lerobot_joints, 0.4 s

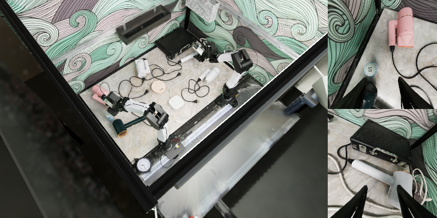R joints -11 87 39 12 -8 -29, 408 -359 105, 82 -2 -58, 21 -93 32, 62. L joints 18 97 68 -26 -1 -3, 413 440 122, 54 20 -82, 36 -93 1, 63. Camera -303 601 1401, 34 -30 -89, -64 -77 1
{"right_j1.pos": -10.6, "right_j2.pos": 87.2, "right_j3.pos": 39.5, "right_j4.pos": 11.7, "right_j5.pos": -8.1, "right_j6.pos": -28.8, "right_grip.pos": 67, "left_j1.pos": 18.0, "left_j2.pos": 97.1, "left_j3.pos": 68.3, "left_j4.pos": -26.1, "left_j5.pos": -1.4, "left_j6.pos": -2.7, "left_grip.pos": 68}

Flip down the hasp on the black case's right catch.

{"right_j1.pos": -14.2, "right_j2.pos": 91.5, "right_j3.pos": 54.2, "right_j4.pos": -6.5, "right_j5.pos": -12.0, "right_j6.pos": -49.5, "right_grip.pos": 50, "left_j1.pos": 22.8, "left_j2.pos": 110.5, "left_j3.pos": 93.0, "left_j4.pos": -52.2, "left_j5.pos": -0.5, "left_j6.pos": -0.1, "left_grip.pos": 58}
